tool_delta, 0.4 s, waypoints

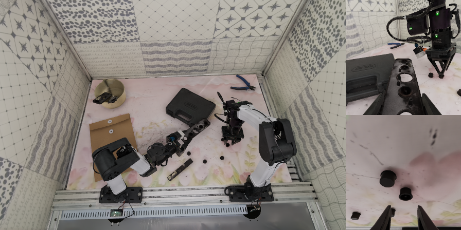R 270 935 382, -4 96 -26, 100 2 -9, 36. L 45 847 379, 76 7 65, 64 5 -76, 49. Camera 977, -2 86 51, 100 2 0

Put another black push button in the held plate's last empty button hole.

R510502521498496499501 L500500500500500500476
